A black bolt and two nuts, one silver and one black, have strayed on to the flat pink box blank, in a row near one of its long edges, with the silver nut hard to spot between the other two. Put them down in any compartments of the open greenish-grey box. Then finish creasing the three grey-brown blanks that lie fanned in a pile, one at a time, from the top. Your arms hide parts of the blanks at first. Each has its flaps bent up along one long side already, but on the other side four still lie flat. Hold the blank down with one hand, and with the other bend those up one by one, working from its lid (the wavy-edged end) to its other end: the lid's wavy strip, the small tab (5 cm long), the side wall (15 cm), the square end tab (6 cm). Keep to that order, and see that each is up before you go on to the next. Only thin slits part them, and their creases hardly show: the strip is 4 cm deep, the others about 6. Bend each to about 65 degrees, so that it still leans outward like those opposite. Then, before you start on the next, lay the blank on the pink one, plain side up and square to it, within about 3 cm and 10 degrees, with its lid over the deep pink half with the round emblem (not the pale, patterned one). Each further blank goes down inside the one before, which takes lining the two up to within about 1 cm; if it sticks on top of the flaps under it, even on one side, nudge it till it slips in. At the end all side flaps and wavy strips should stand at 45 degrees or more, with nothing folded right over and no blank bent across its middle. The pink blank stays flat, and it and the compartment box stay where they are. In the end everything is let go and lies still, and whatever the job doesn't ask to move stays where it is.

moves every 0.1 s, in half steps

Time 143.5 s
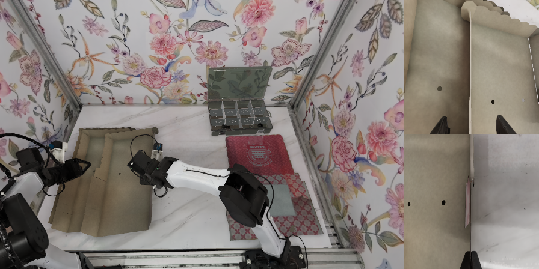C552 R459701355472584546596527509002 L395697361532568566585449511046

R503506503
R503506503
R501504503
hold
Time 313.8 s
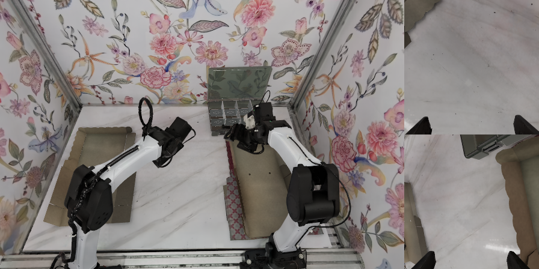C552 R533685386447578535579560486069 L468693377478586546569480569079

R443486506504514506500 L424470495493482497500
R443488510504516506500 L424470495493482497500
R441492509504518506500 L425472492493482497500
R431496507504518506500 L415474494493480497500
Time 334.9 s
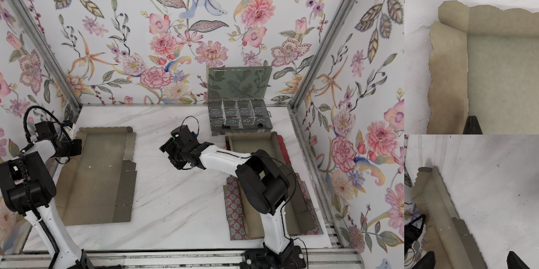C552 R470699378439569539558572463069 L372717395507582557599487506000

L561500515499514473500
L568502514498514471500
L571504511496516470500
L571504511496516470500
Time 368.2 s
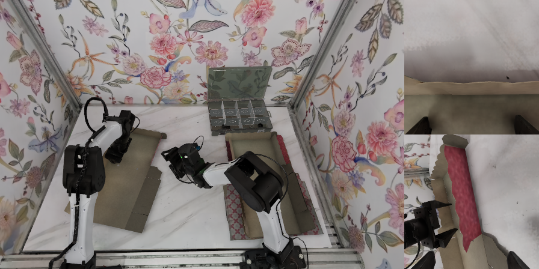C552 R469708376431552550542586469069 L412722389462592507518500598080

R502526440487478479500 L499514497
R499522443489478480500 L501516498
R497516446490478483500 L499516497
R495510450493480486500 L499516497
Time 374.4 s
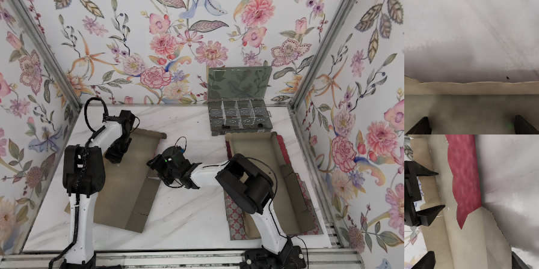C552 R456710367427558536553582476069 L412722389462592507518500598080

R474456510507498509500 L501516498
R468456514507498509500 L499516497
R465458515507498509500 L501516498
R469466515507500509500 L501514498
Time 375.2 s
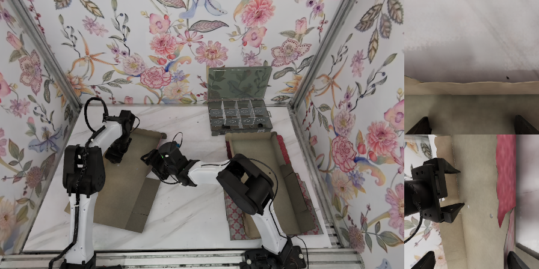C552 R451703369423552538548586480069 L412722389462592507518500598080

R490506509 L501516498
R490506509 L501514498
R490506509 L501514498
R493508506 L501514498
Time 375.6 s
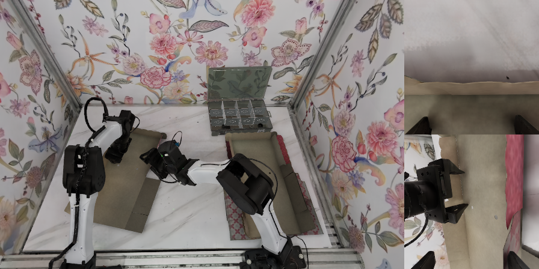C552 R450701370423550538547586481069 L412722389462592507518500598080

R497516503 L501516498
R500518500 L501516498
R500512500 L501514498
R500504500 L501514498
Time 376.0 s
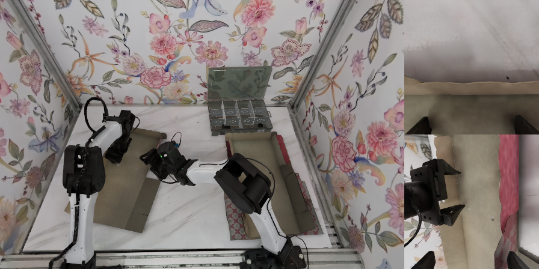C552 R450703370423552538548586480069 L412722389462592507518500598080

L499516497
L499514497
L501516498
L501516498
L501514498
R510484482503498508500 L501514498
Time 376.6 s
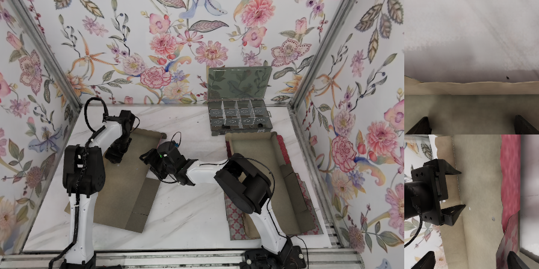C552 R450703370423551538547586480069 L412722389462592507518500598080

R519466467507496514500 L501516498
R536468448505494513500 L501514498
R545458441505494513500 L501514498
R544446445506494516500 L501516498
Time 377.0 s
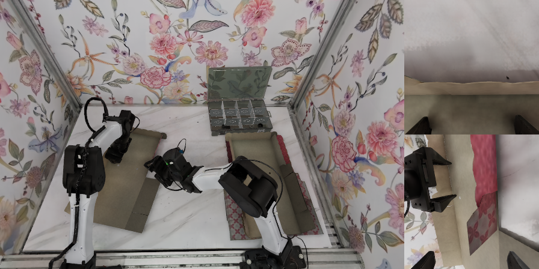C552 R456705362422552536547586480069 L412722389462592507518500598080

R545448446504494515500 L501514498
R551462448502498510500 L501516498
R559476449500502504500 L501516498
R547500451499508497500 L501516498
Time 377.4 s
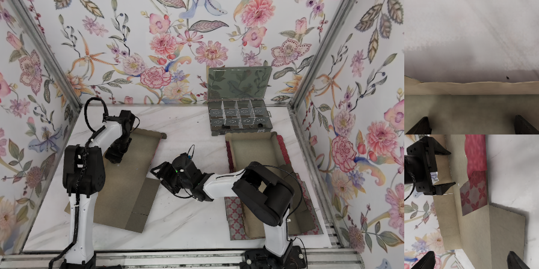C552 R464703354421551534547586479069 L412722389462592507518500598080

R534522456498512490500 L501516498
R514536458497512488500 L501514498
R506544461497510486500 L501514498
R509536475498510488500 L501516498
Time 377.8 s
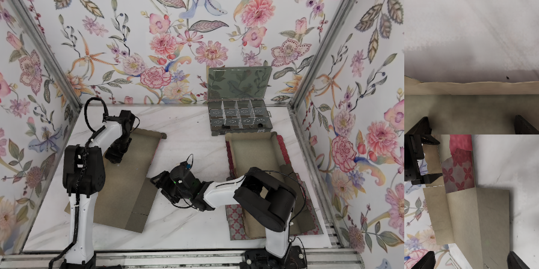C552 R463706346423554534550584478069 L412722389462592507518500598080

R505540478498506490500 L501514498
R502544479498502490500 L501516498
R499540478497500492500 L501514498
R497536481498498495500 L499516497
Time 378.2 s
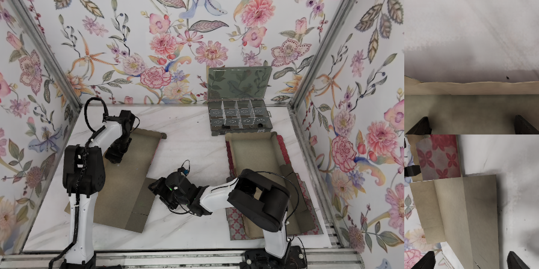C552 R462711341425558532553581477069 L412722389462592507518500598080

R500528491501498498500 L501516498
R501522498 L501516498
R497516501501500498500 L501514498
R494512499 L501516498
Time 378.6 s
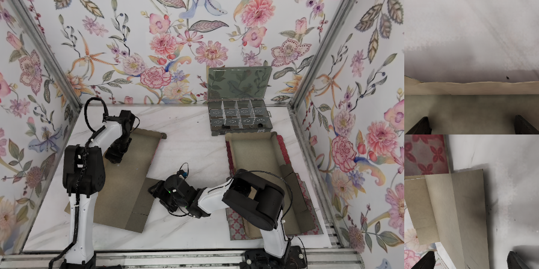C552 R461715340426560531555580476069 L412722389462592507518500598080

R488510502499498497500 L501516498
R488508502 L501516498
R493506501 L501514498
R499506497501498498500 L501516498
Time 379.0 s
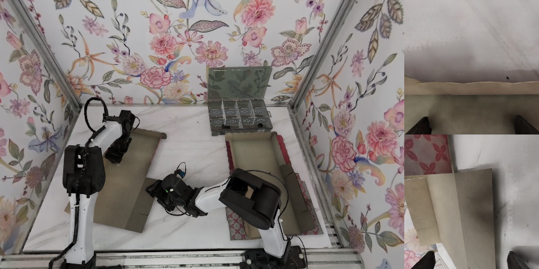C552 R459715341425559531554581477069 L412722389462592507518500598080

R504506495 L501514498
R503506497 L501516498
R505506498 L501514498
R505506498 L499514497
R503506497 L501516498
R503506497 L501516498
R505506498 L501516498
R503506497 L501516498
R505506498 L501514498
R505506498 L501514498
R505506498 L501516498
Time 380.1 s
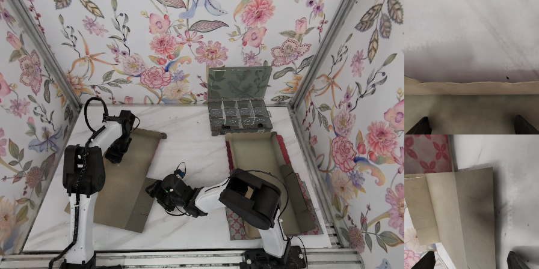C552 R459715341425559531555581478070 L412722389462592507518500598080

R505506498 L501516498
R505506498 L501514498
R499506502 L499516497
R491504505 L501516498
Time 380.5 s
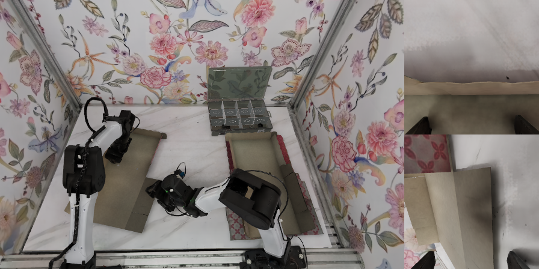C552 R459715341426559531555580478070 L412722389462592507518500598080

R486502507 L501516498
R483502510499500502500 L501516498
R481502509 L501516498
R481502509 L501514498
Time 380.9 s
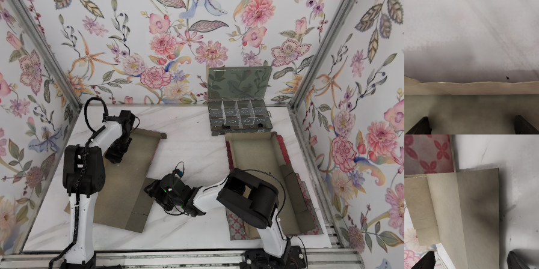C552 R457715342425559530554581478070 L412722389462592507518500598080

R481502509500502500500 L501516498
R483502510 L501516498
R488494508501502503500 L501514498
R493484506 L501516498
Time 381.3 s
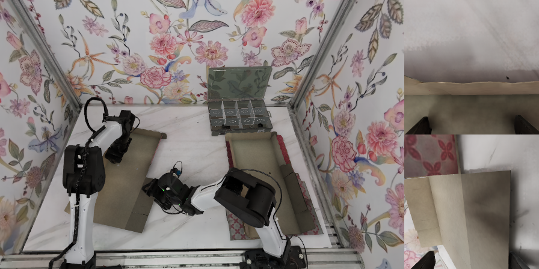C552 R455715342424558530554581478070 L412722389462592507518500598080

R494478504503502503500 L501516498
R492472503502500505500 L501516498
R490464502504500506500 L501514498
R491458500505500509500 L501514498
R491458500505500509500 L499516497
R491458500503500508500 L501516498
R490460502503502508500 L501516498
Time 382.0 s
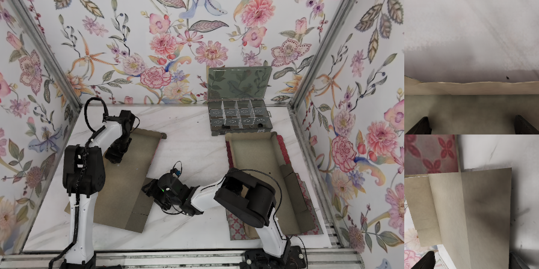C552 R455715342424558530554581479070 L412722389462592507518500598080

R491458505503502508500 L501516498
R491458505505502509500 L501516498
R491458505505502509500 L501514498
R491462505503502508500 L501516498
R493474506502502505500 L499516497
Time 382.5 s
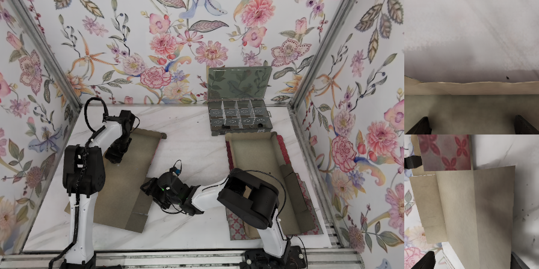C552 R454711342423556531552583480070 L412722389462592507518500598080

R496488505 L501516498
R496496505 L501516498
R496496505 L501516498
R497496503 L501514498
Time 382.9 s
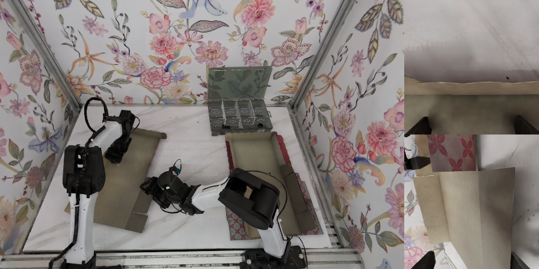C552 R454710342423555531551583480070 L412722389462592507518500598080

L499516497
L501516498
L501516498
R495490502501500503500 L501514498
R492476503504500506500 L501516498
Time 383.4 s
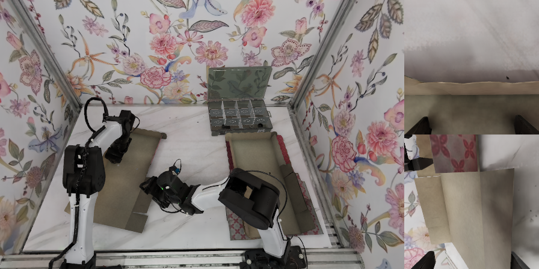C552 R454709343423555532551584480070 L412722389462592507518500598080

R485466504505498509500 L501516498
R478458506506498511500 L501516498
R473458508506498511500 L501514498
R471460507506498511500 L501514498
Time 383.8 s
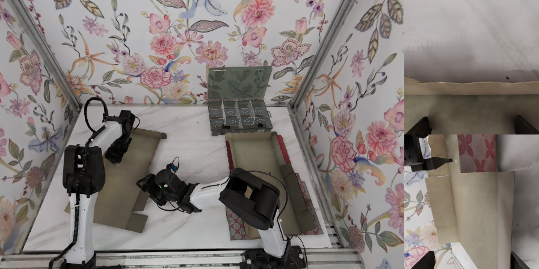C552 R450705344420551533548586482070 L412722389462592507518500598080

R475472507505498509500 L501516498
R478484506504498506500 L501516498
R481492505 L501516498
R488500503 L501516498
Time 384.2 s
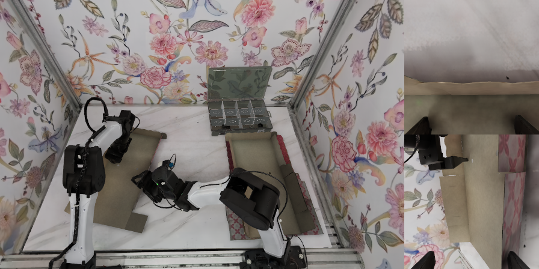C552 R447700345418546533544589484070 L412722389462592507518500598080

R493510501 L501514498
R500520500 L501516498
R500522500 L499516497
R500522500 L501516498
R500522500 L501516498
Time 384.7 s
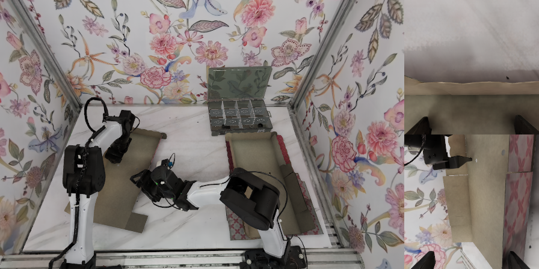C552 R446699345418546533543589484070 L412722389462592507518500598080

R500522500 L499516497
R500518500 L501516498
R500512500 L501516498
L501516498
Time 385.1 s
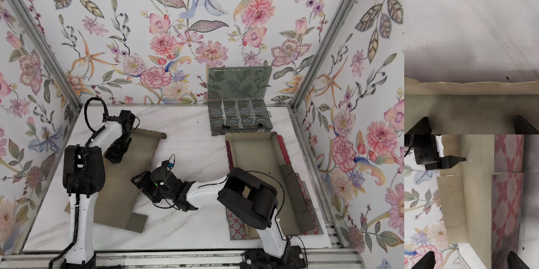C552 R446702345419548533545588483070 L412722389462592507518500598080

L501516498
L501516498
L501514498
L501516498
R516492489501506503500 L501516498
R533486479500512504500 L501514498
R550488461499512502500 L501516498
R559482449497512501500 L501516498
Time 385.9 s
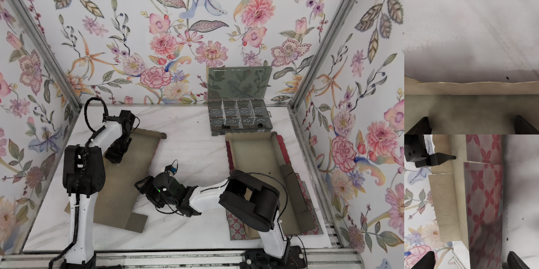C552 R451705340421550534547586482070 L412722389462592507519500598080

R557466449498510504500 L501516498
R556466452498512506500 L501516498
R558474451497512503500 L501514498
R560484452495512502500 L501516498
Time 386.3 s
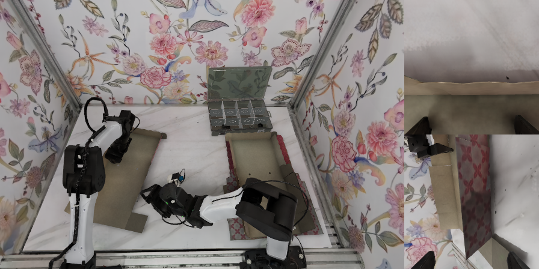C552 R458701331421550536547586481070 L412722389462592507519500598080

R542504453494512498500 L501516498
R526526455492510492500 L501514498
R508544456491508490500 L501516498
R506560457489506484500 L501516498
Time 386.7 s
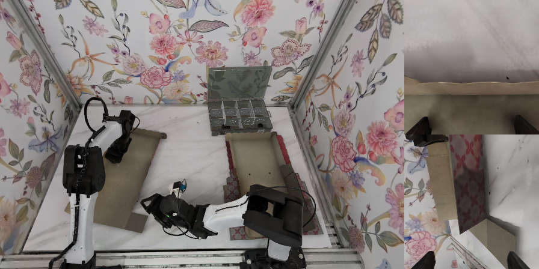C552 R459703323422552535548586480070 L412722389462592507519500598080

R510558472491508485500 L501514498
R504548476492504488500 L501514498
R496532479494502493500 L501516498
R490526478495500496500 L501516498
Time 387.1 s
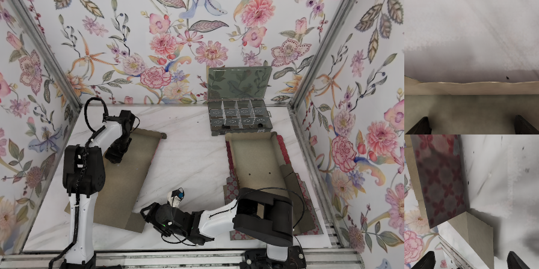C552 R459710318425557533553582478070 L412722389462592507519500598080

R492516483 L501516498
R493514491498502499500 L501516498
R494512498500500500500 L501516498
R494514498 L501516498
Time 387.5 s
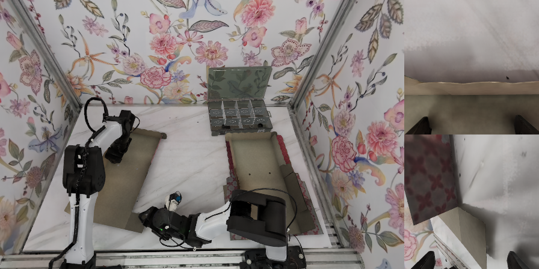C552 R457713315425559531555581478070 L412722389462592507518500598080

R492512499498500499500 L501514498
R488508502499500497500 L501516498
R484506502 L501516498
R491508500 L501516498
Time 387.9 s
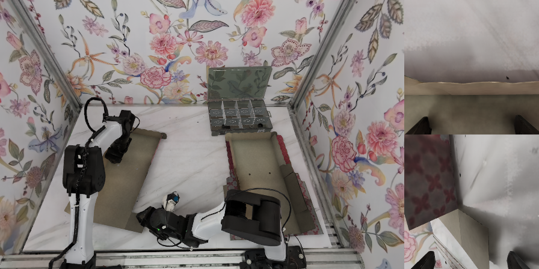C552 R455714316425559531554581478070 L412722389462592507519500598080

R498510499 L501516498
R503506497 L501514498
R503502499 L502516496
R505504498 L499516497
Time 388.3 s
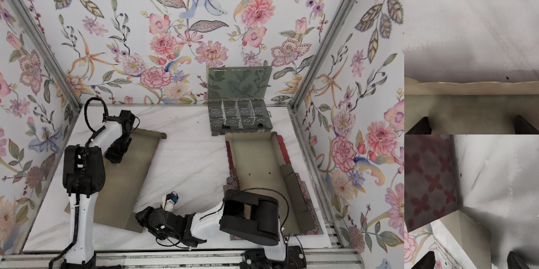C552 R454714316425558531554581479070 L412722389462592507519500598080

R505506498 L501516498
R505506498 L501514498
R508506497 L501516498
R505506498 L501516498
R505504498 L501514498
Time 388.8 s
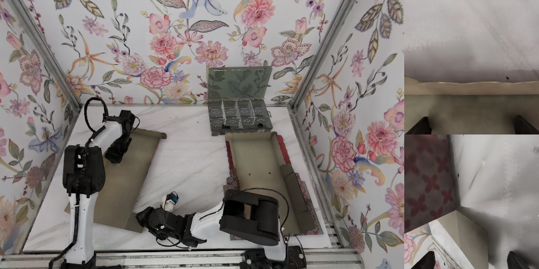C552 R454715316426559531555580478070 L412722389462592507519500598080

L501516498
L501516498
L501516498
L501516498
L501516498
L501516498
L501514498
L501514498
L501516498
L501516498
R493500501 L501516498
R486498503499500502500 L501516498
R476496505 L501516498
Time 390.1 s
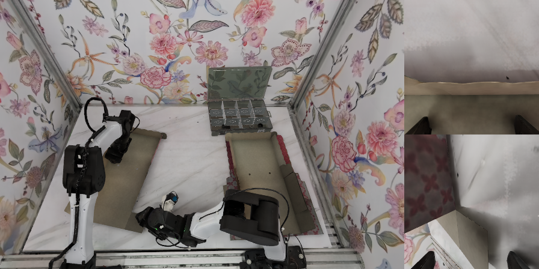C552 R454715316427560531556580478070 L412722389462592507519500598080

R471494507501500507500 L501514498
R466488509500500509500 L501516498
R467484510502502510500 L501516498
R473474508502500512500 L501516498
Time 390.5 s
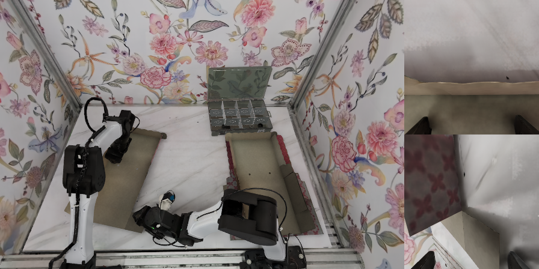C552 R452714316426560531555580478070 L412722389462592507519500598080

R478468506503500514500 L501516498
R482462505503500514500 L501516498
R481452505502500516500 L501516498
R475440507502500520500 L501516498
R473428508503500523500 L501516498
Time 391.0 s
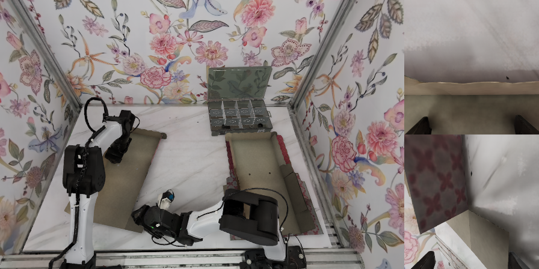C552 R451712317425558531554581479070 L412722389462592507519500598080

R463424510505502524500 L501516498
R458424512504502526500 L501514498
R453430512505502524500 L501516498
R458438512504502521500 L501516498
